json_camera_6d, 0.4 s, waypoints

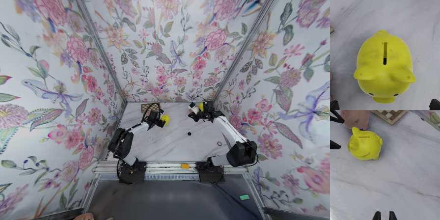R 217 48 808, -58 7 81, 64 -56 52, 9. L -40 99 910, 42 -2 91, 81 45 -36, 94. Camera 885, 0 -65 -76
{"right": {"position": [0.217, 0.048, 0.808], "rotation": [-0.494, -0.823, -0.280, 0.645, -0.563, 0.517], "gripper": 0.009}, "left": {"position": [-0.040, 0.099, 0.910], "rotation": [0.406, -0.891, -0.202, 0.814, 0.453, -0.364], "gripper": 0.094}}

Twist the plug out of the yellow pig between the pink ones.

{"right": {"position": [0.217, 0.048, 0.809], "rotation": [-0.495, -0.823, -0.278, 0.645, -0.562, 0.518], "gripper": 0.008}, "left": {"position": [-0.018, 0.092, 0.951], "rotation": [0.427, -0.889, -0.164, 0.804, 0.457, -0.380], "gripper": 0.093}}
